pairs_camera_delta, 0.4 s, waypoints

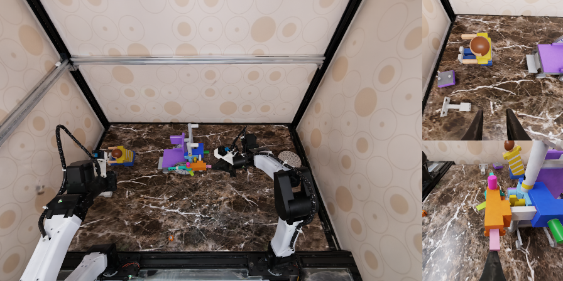R 15 118 866, -92 25 30, 0 -77 64, 0. L -389 134 766, -5 -17 98, 100 -4 4, 27. Camera 888, 1 -64 -77

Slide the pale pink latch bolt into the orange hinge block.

R: position x=-7 y=-4 z=-1 rotation rx=+0.7 ry=+0.2 rz=+0.2 | L: position x=+0 y=+0 z=+0 grip=+1
